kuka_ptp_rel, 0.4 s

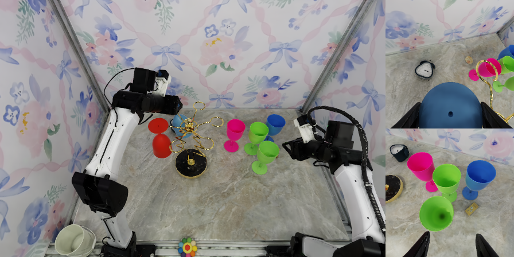R joints -12 69 66 -44 -24 -22, 337 -306 252, 69 27 -67, 34 -94 -3, 59. L joints -13 104 119 -58 16 -3, 457 150 339, 61 -43 -66, -38 -90 23, 73. Camera -110 62 902, 62 1 -78, 1 -100 -1

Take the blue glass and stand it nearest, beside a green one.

R: PTP_REL {A1 -0.10, A2 -0.97, A3 -0.64, A4 1.49, A5 -1.88, A6 1.12}
R: GRIP(59.6)
L: PTP_REL {A1 -0.40, A2 -0.15, A3 -0.07, A4 0.01, A5 -0.31, A6 -0.29}
L: GRIP(63.1)
